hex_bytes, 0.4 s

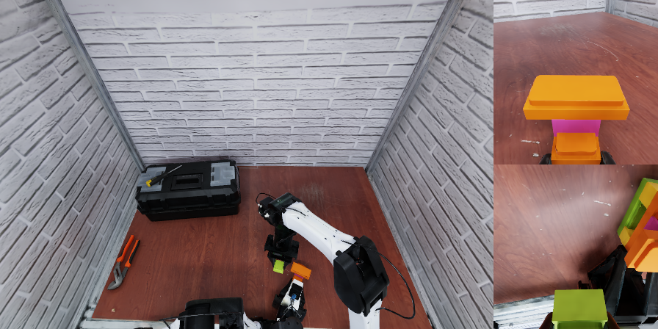R 86 780 285, -6 94 -34, 95 -4 -29, 30. L 145 859 246, 43 20 88, 90 2 -44, 30. Camera 891, -2 72 69, 100 3 0

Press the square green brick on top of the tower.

8519B77F08527FE8F9FFF800800800800800800FFF
